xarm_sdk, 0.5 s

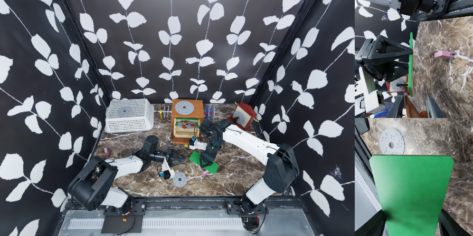R 187 -98 134, -24 25 -94, 82 -46 -34, 71. L 189 22 144, -6 -97 -23, -24 24 -94, 31. Camera -122 56 856, 64 -1 -77, -1 -100 1
right.set_servo_cartesian([186.9, -98.0, 134.2, -160.3, -5.3, 59.2])
right.set_gripper_position(636)
left.set_servo_cartesian([189.3, 22.2, 144.2, -104.0, -14.3, 179.8])
left.set_gripper_position(278)

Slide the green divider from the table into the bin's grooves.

right.set_gripper_position(268)
left.set_servo_cartesian([191.7, -19.9, 143.8, -104.7, -14.7, 180.9])
left.set_gripper_position(274)
